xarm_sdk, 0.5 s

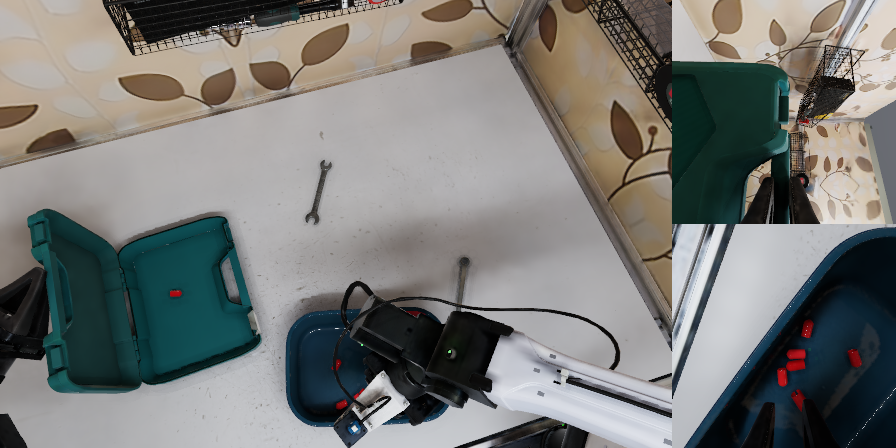R 157 -70 72, -10 34 -94, 93 37 3, 20. L 406 310 214, 73 -68 5, 0 7 100, 14. Camera 159 -4 768, 35 -10 -93, -29 -96 0
right.set_servo_cartesian([156.9, -69.6, 72.0, 178.1, -20.6, 112.2])
right.set_gripper_position(183)
left.set_servo_cartesian([405.9, 310.3, 214.1, 87.3, 2.6, 47.1])
left.set_gripper_position(127)

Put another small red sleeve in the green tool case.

right.set_servo_cartesian([155.3, -71.4, 18.6, 179.5, -19.9, 112.0])
right.set_gripper_position(185)
left.set_servo_cartesian([405.8, 310.2, 214.1, 87.3, 2.5, 47.1])
left.set_gripper_position(0)
